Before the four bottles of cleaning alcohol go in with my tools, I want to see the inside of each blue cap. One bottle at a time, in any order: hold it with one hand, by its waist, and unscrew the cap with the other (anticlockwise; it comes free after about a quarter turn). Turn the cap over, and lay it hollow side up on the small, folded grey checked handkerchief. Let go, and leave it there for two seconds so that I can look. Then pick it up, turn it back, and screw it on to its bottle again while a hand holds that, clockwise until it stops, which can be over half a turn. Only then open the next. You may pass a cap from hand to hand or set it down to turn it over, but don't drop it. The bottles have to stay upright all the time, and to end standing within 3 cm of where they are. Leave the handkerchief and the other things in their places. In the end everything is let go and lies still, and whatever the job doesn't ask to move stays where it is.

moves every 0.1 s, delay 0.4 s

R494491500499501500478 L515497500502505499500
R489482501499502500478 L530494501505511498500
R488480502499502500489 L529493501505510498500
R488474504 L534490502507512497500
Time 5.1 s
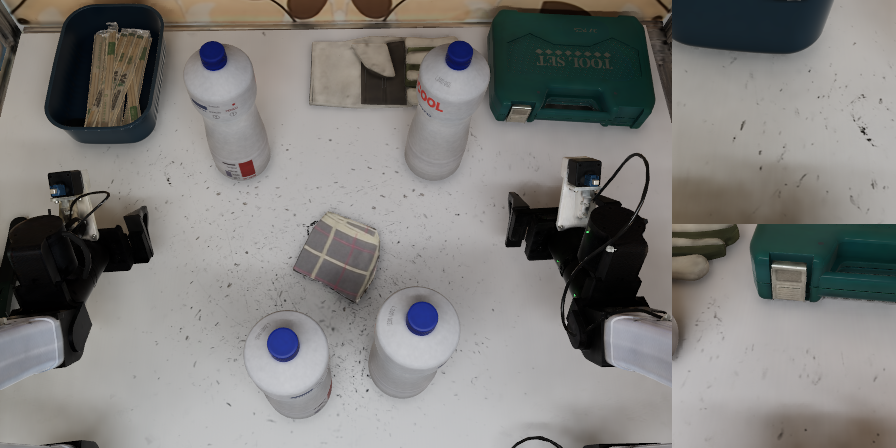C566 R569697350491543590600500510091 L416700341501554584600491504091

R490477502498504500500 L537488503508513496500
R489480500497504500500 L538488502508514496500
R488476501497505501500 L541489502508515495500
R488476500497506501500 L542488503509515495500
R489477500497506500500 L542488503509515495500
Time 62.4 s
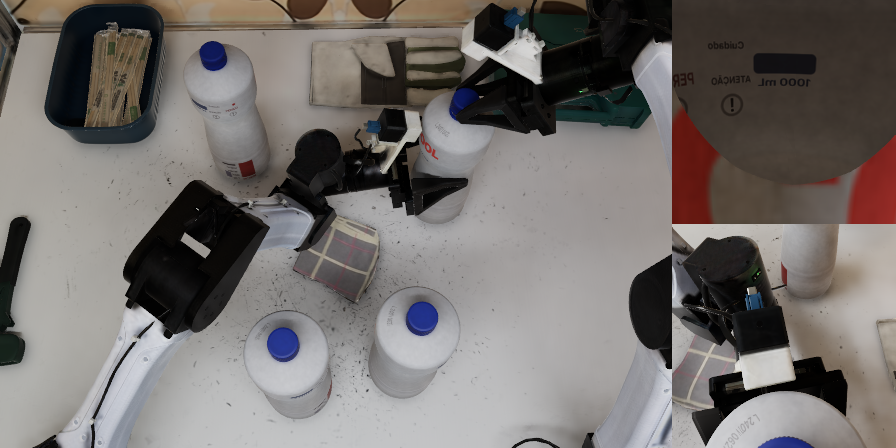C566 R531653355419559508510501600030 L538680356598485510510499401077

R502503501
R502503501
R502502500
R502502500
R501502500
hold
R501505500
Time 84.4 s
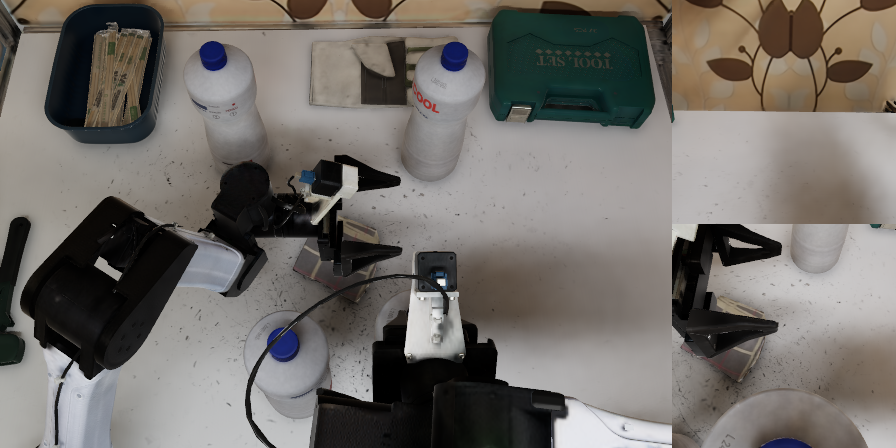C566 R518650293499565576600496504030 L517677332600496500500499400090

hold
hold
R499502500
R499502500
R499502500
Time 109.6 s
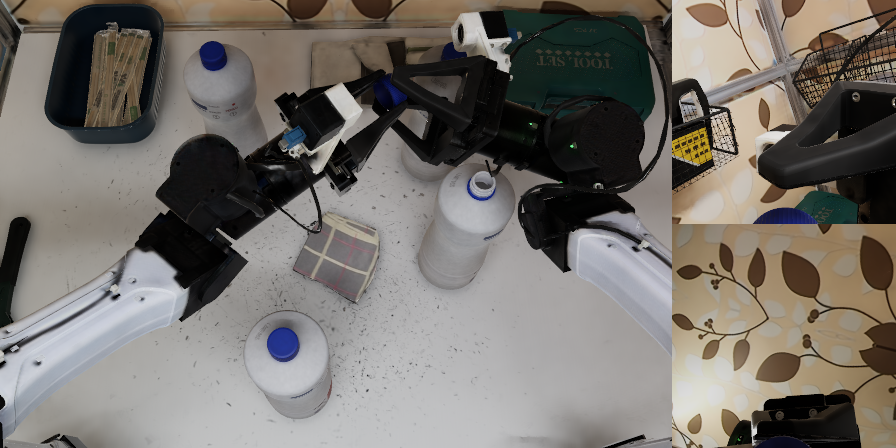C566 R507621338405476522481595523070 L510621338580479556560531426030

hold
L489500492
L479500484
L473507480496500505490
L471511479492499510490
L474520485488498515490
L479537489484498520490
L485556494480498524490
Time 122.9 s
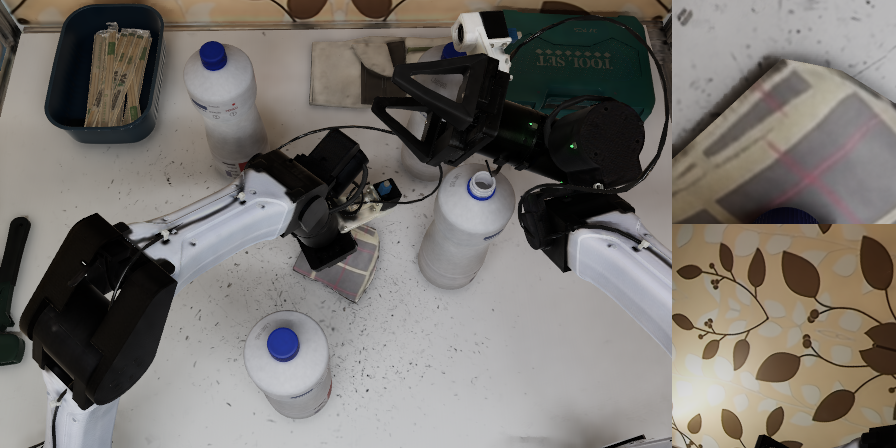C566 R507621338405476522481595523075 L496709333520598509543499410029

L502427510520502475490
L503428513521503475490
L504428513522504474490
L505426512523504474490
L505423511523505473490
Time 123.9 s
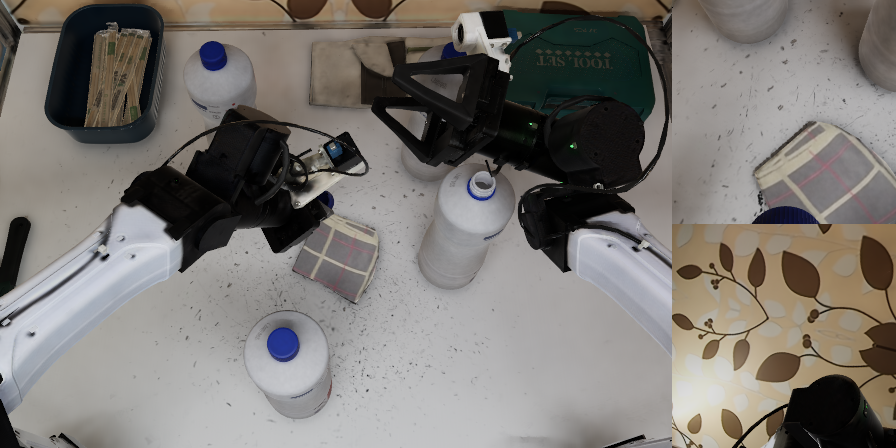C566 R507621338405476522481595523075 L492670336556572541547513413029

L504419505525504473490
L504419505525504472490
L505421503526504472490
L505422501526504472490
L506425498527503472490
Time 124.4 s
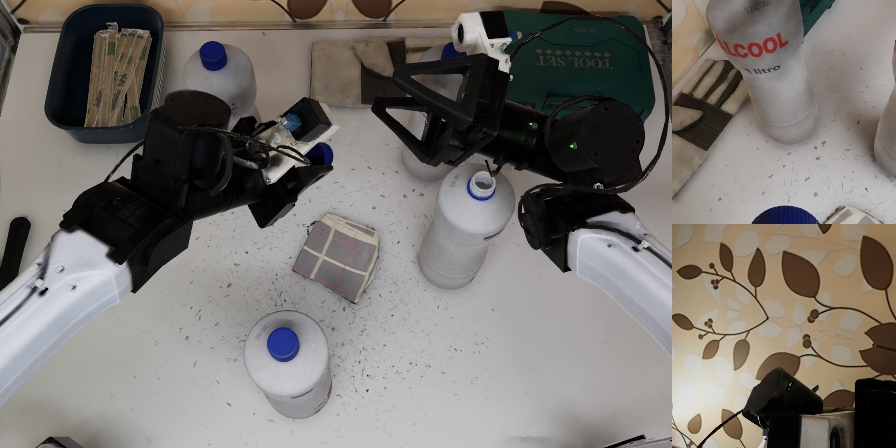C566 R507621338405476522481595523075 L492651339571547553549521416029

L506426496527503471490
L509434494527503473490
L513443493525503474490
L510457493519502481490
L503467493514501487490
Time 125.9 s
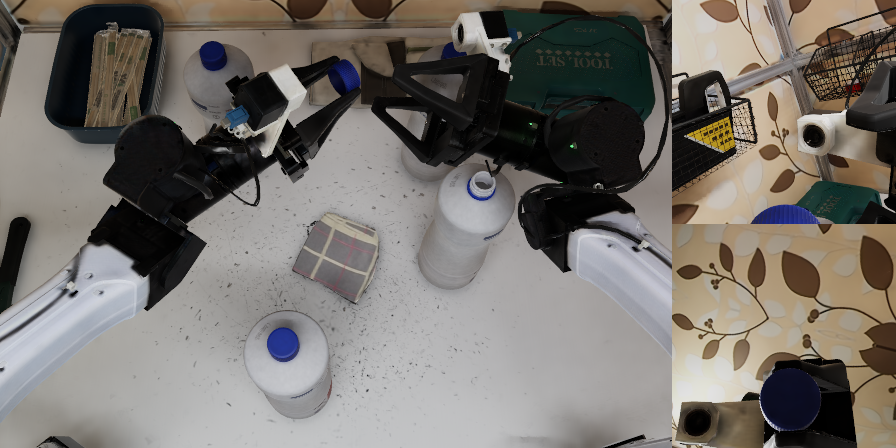C566 R507621338405476522481595523075 L499619341581480555559531425029

hold
hold
hold
hold
hold
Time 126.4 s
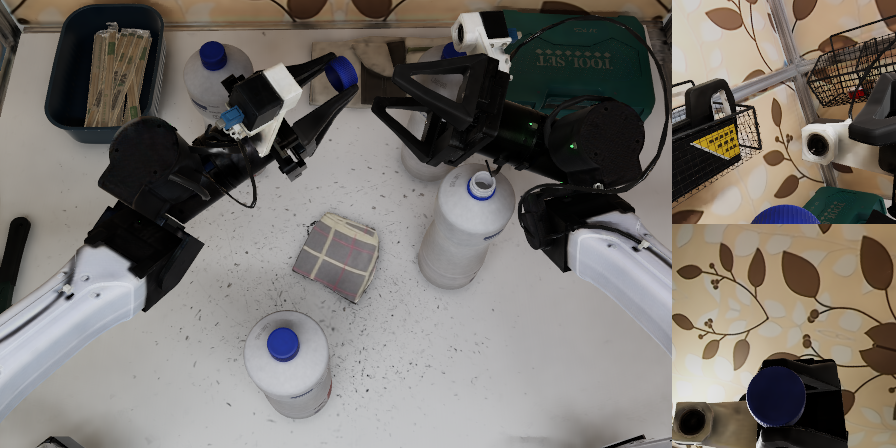C566 R507621338405476522481595523075 L499617340581479555559531426029

L510505499
L518508497
L518508498
L519510501
L517511505
L517510505
L514506503
L511503503
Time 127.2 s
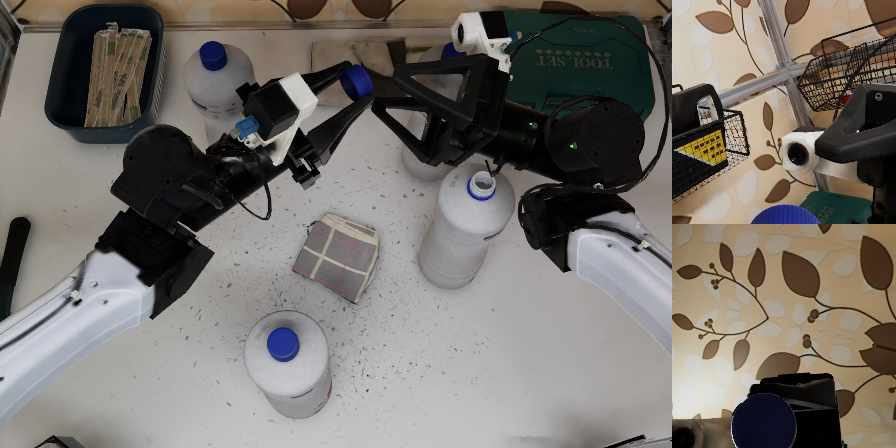C566 R507621338405476522481595523075 L503618338581479554558530425029

L510501504503499499490
L512502503
L511502504
L511502503
L511500503
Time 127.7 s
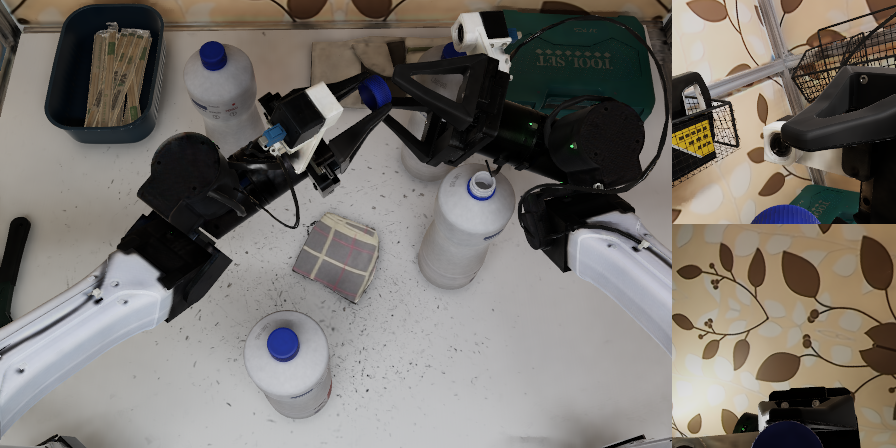C566 R507621338405476522481595523075 L507621338581480555559530425029

L510499503
L507499504
L505498504
L505498504
L505498504
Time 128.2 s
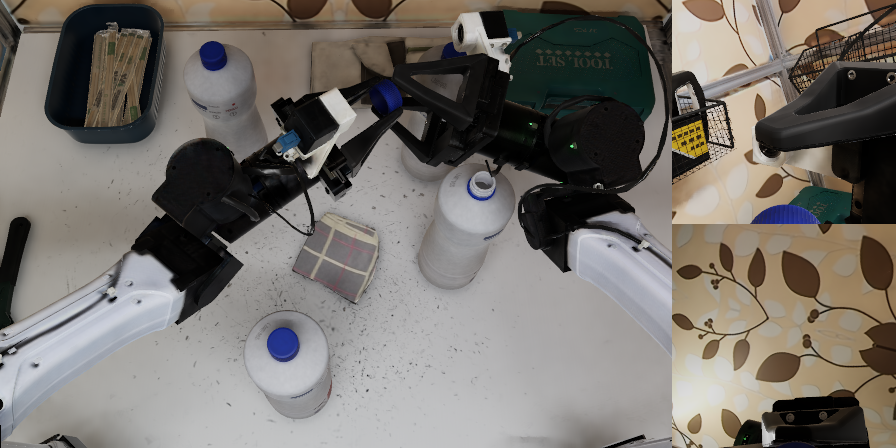C566 R507621338405476522481595523075 L510623337581480555559530425029

L505498504
L504499503
L502499501
hold
hold
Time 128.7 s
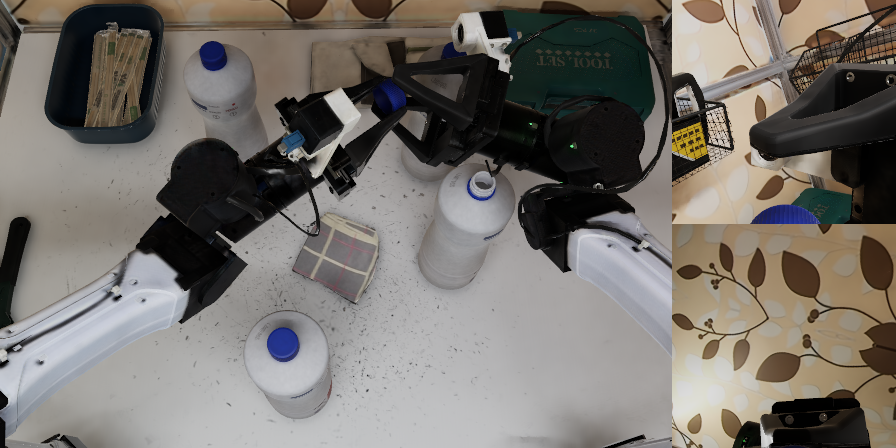C566 R507621338405476522481595523075 L510622338580479556559531426029

hold
hold
R500500500500500500460
R500500500500500500460
R500500500500500500460
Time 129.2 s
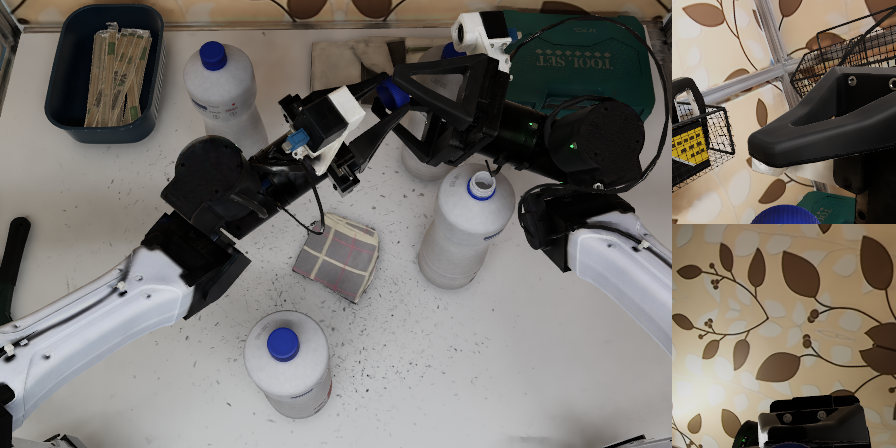C566 R507621338405476522481595523075 L511622338580479555559531426029

R500500500500500500477
R500500500500500500484 L501502501
R500500500500500500484 L501502501
R500500500500500500484 L500502501
L501502500
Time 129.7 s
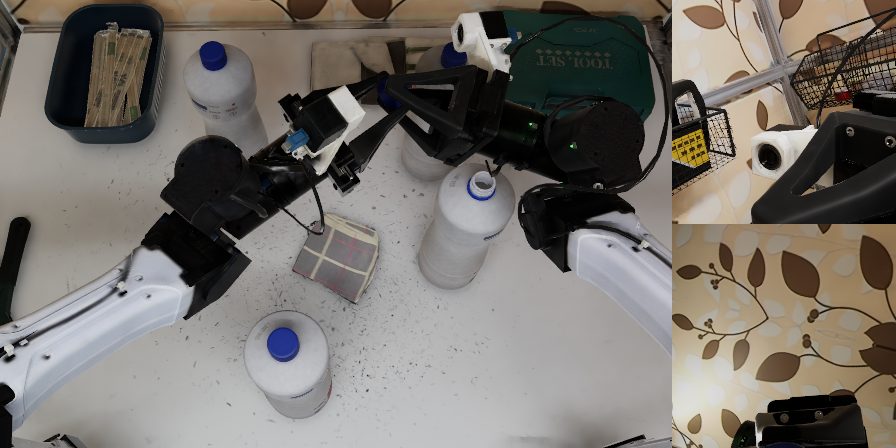C566 R507621338405476522481595523030 L511622338580478555559532426029

L501502501
L500502501
L500502500
L500502500
L500502500
L500502500
L500502500
hold
L500502500
hold
L500502500
hold
L500502500499500501540
L500502500499500501540
L500501500499500500540
L500499500500500500524
L500498500501500499517
L500498500501500499506
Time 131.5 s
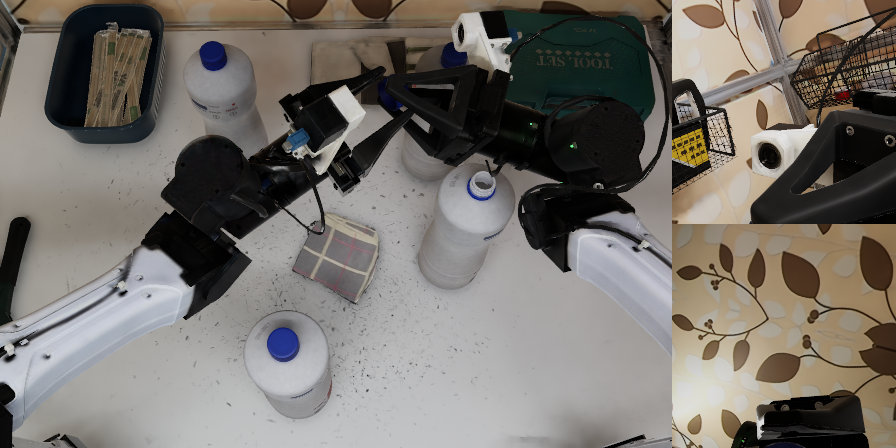C566 R507621339405476522481595523030 L511622338581479555559531426054

hold
L499497499
L499497499
L487496490
L475497481
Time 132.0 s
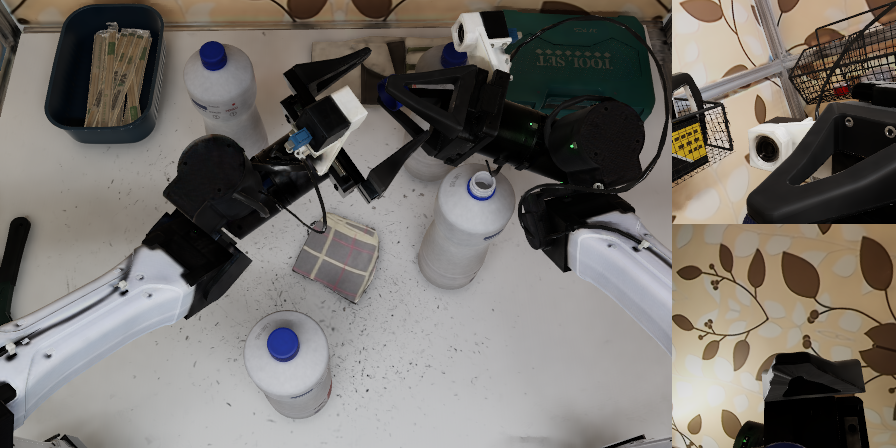C566 R507621339405476522481595523030 L511623339581480556559531426090

L477498481
R503502499505499495490 L476495481501502499500
R506504498511498491490 L477500484500504500500
R512507498517497486490 L479516485497508502500
R517505498521497483490 L483521485495511502500
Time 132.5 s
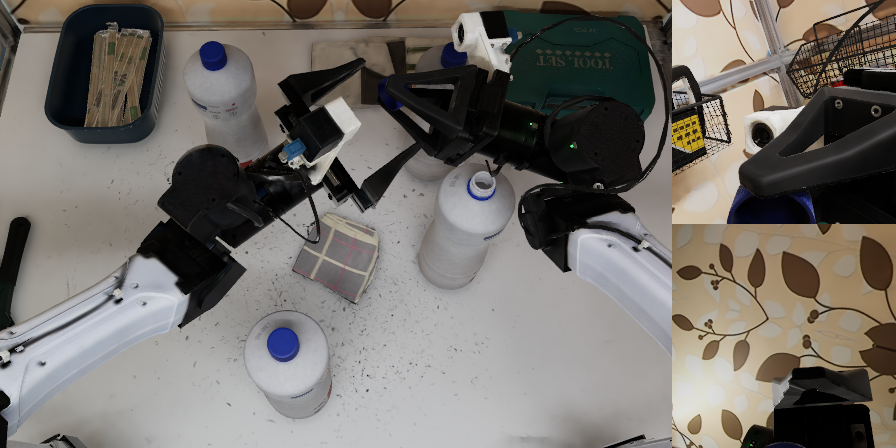C566 R507621338405476522481595523030 L508624335580481556559531426090

R522506496524497482490 L489525487494514501500
R523508494524496481490 L493527487494517501500
R525513493524496481490 L497530489494519501500
R526517493523495480490 L502536492493520502500
R528521492522495480490 L505542493491521503500
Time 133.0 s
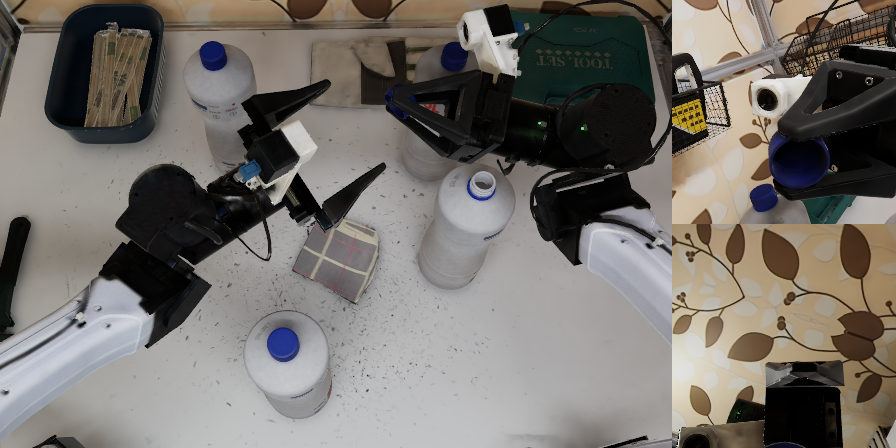C566 R510624337402485516491593535030 L501629332583483553555530422090

R529524490521494480490 L506543493491522503500
R530528487520494480490 L506541494492522502500
R533533486520494480490 L507540494492522502500
R536538485520493479490 L509536495493522501500
R538539483520493478490 L511530497494522501500
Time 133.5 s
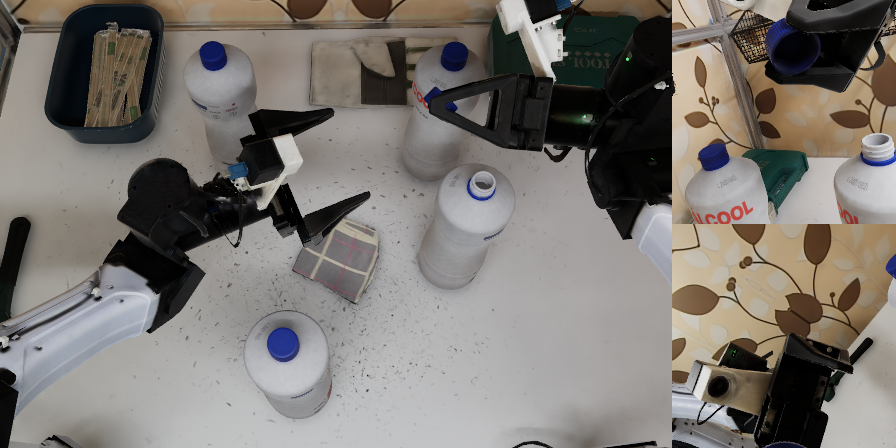C566 R519626337401502511509577563030 L500642333592490537538524411090

R539535480522493476490 L512528498495521500500
R539532479523492476490 L512529498495521500500
R537528479523491476490 L512530498494520501500
R531526480520491479490 L512528498494518501500
R519520484512492485490 L507517497496513500500
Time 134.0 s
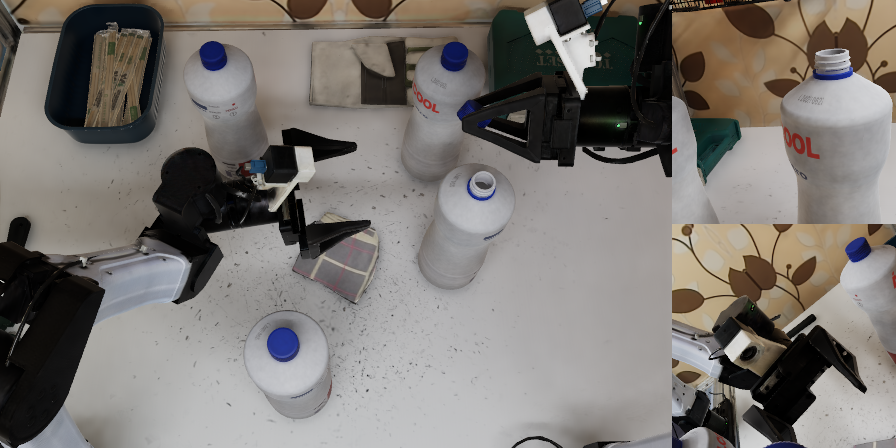C566 R530633337403521512522553582030 L505663334599497512513511401090

R515516488510493488490 L508514495496511500500
R514511491509494489490 L509512495496510500500
R515509493509495490490 L511513497496510500500
R512506494506497493490 L509511496496508500500
R509503494505497495490 L508509495497506500500
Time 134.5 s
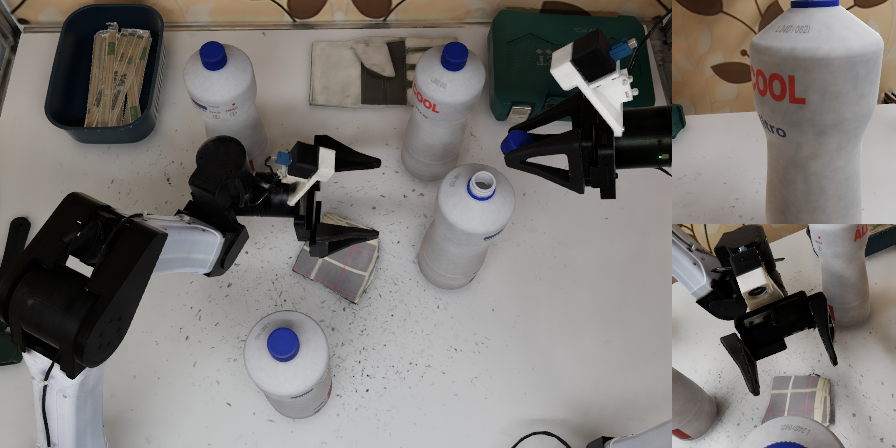C566 R541640333409539514524523594030 L510674336600498496496505400090

R507501494503497496490 L507506495497505500500
R506500494503497496490 L508505497498505500500
R506500494503497497490 L508506497497504500500
R506500494502497497490 L508507497497504501500
R506499494502497497490 L508508497497504501500
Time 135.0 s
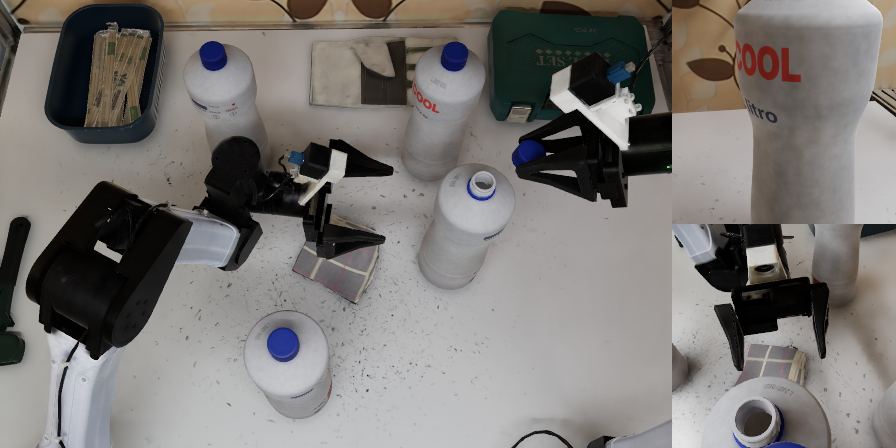C566 R544644332413548515520506598030 L514678336599497487488503401090

R505499494500498498490 L506506498497503501500
R504498494 L503506498497502501500
R503499494497500501490 L501505498497502501500
R503498495496500501490 L500504498497502501500
R503498495496500502490 L500504499497502501500
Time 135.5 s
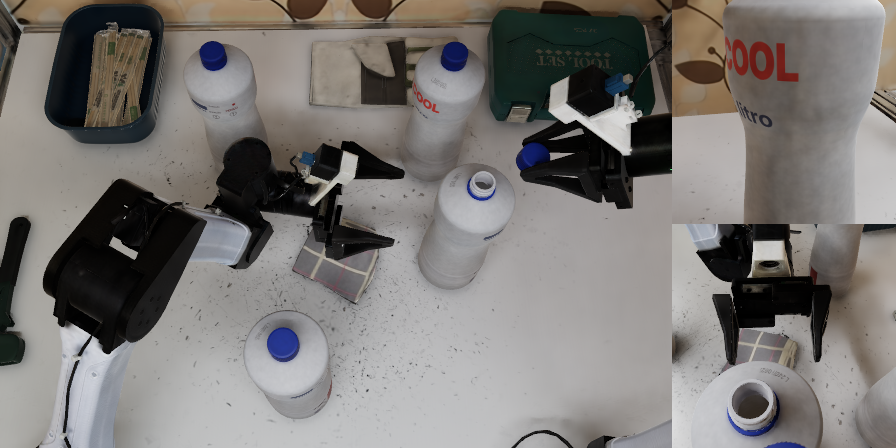C566 R546645332416551515516497599030 L517679335599496484484502401090

R502498496496500502490 L500504499
R500501497496500502490 L500503499
R499502499497500502490 L500502499
R499502501
R499501501
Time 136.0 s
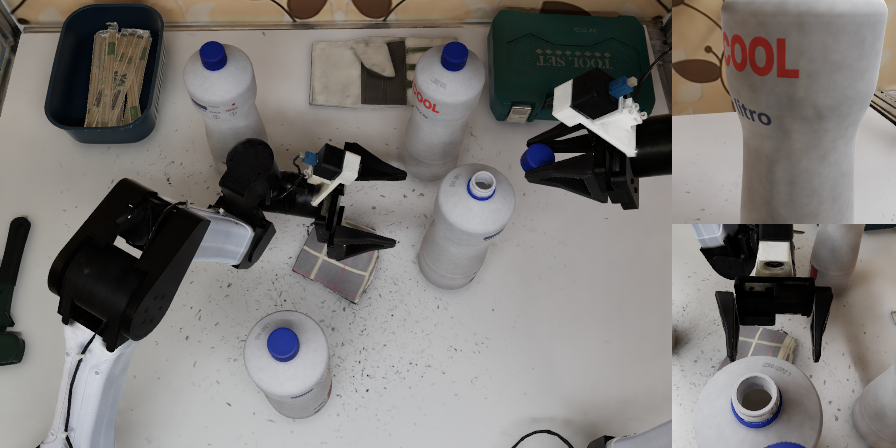C566 R547644331416552514515497599030 L517680335598496483483500401090

hold
hold
hold
hold
hold
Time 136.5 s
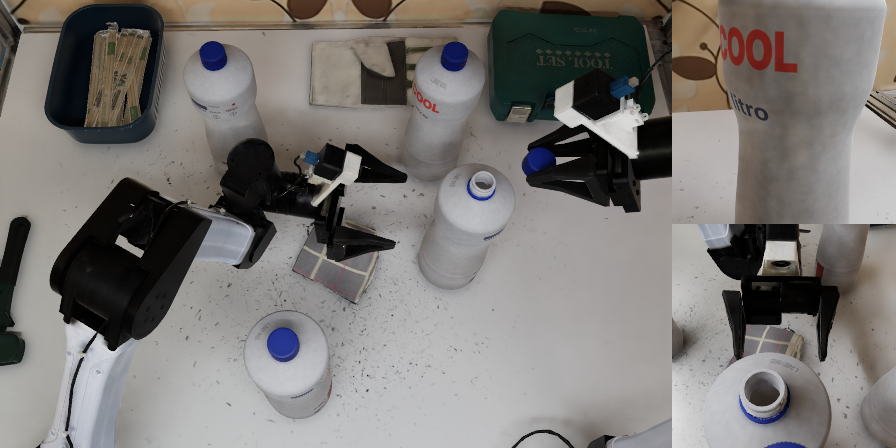C566 R547645331416552513515500599030 L517680335598496482482499402090

hold
hold
L514500495500500498500
L528500490500500496500
L531500488500500496500
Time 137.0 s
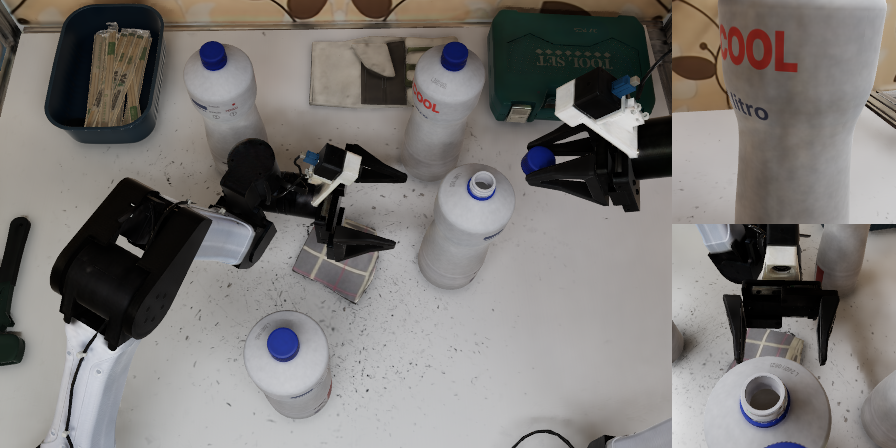C566 R547644331415551513515500599030 L517680335598496482482499402090

L533498491499498495500
L528494498499496494500
L525493502500495494500
L519494503500495495500
L516495502500496496500
L514495502500496496500
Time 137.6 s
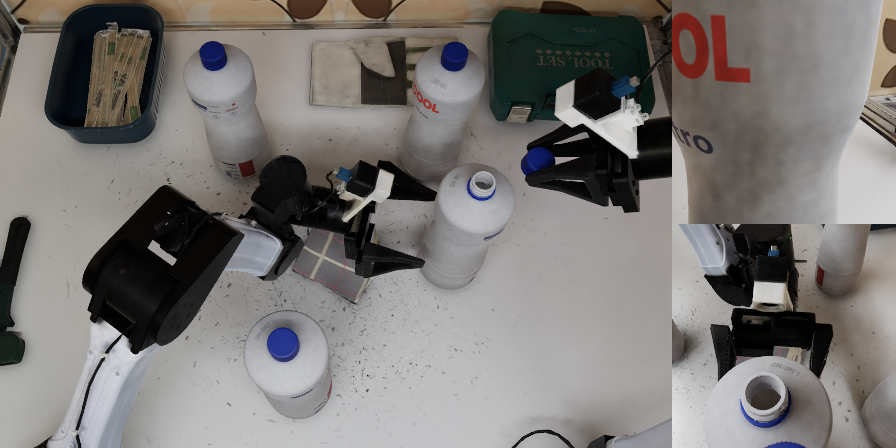C566 R547644331415551513515500599030 L529682329597492478478499403090

L513496503499496497500
L511497502499497497500
L510496502500497497500
L509496502500497497500
L509497502500497497500
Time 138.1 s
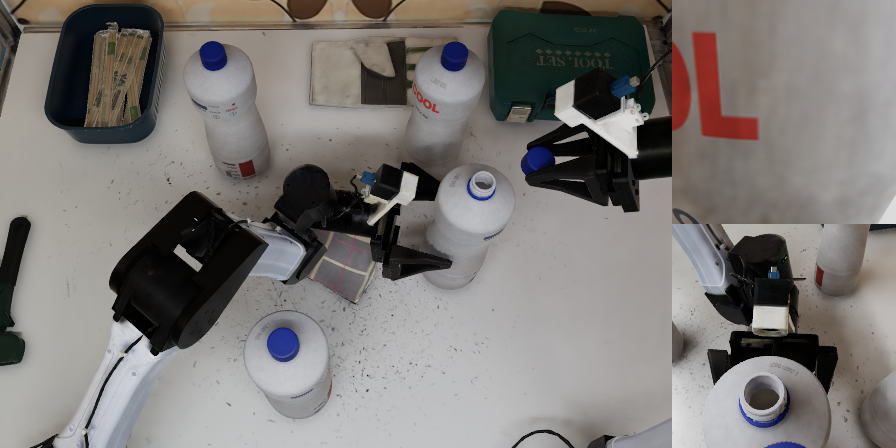C566 R547644331415551513515500599030 L536681329597489480479499402090

L508497502500497497500
L505497502500497498500
L502497503500497498500
L501496503500497498500
L501496503
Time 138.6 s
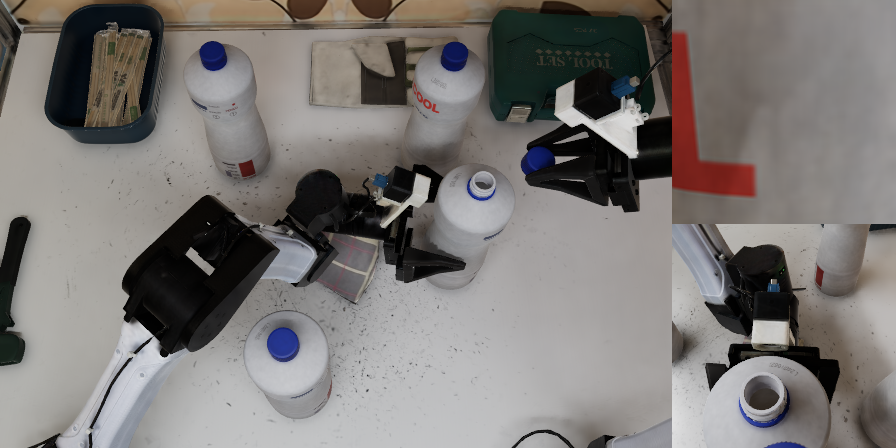C566 R547644331415551513515500599030 L540681329597487480480500402090

L501497503
L500498502
L500499501
hold
hold
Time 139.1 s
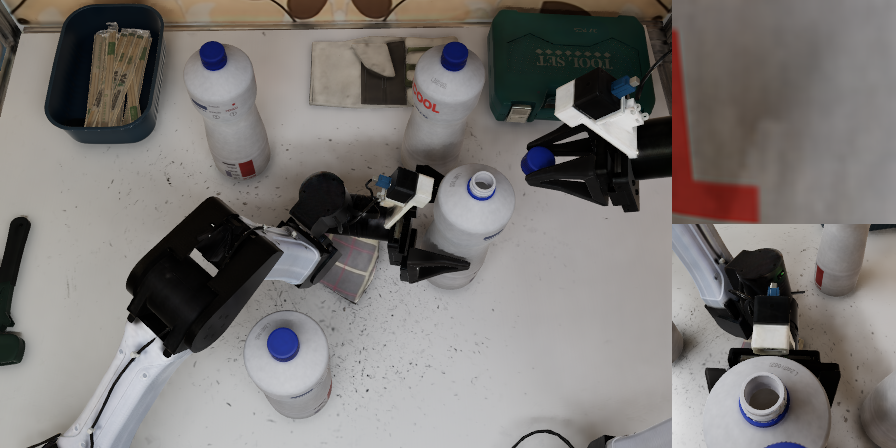C566 R547644331415551513515500599030 L540681329597486482481499402090

hold
hold
hold
hold
L500501500500501501470
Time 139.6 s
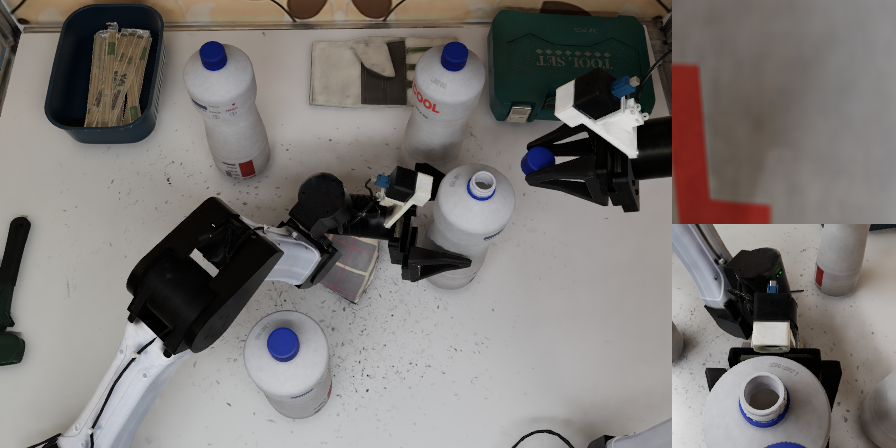C566 R547644331415551513515500599030 L540680329597485483483500402090

L500501500500501501470
L500501500500501501482
L500501500500501501483
L500500500500501501483
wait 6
R489501499500496497490
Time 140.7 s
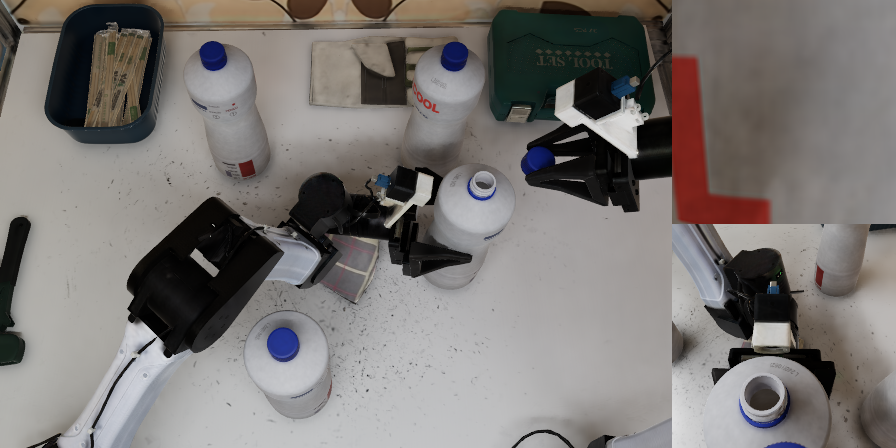C566 R547644331415551513515500599030 L540680329597485483482500402077

R478502498499491495490
R472505498499489493490
R471507500499489492490
R484510501497494494490
R490512503498496495490
R492513504499497495490
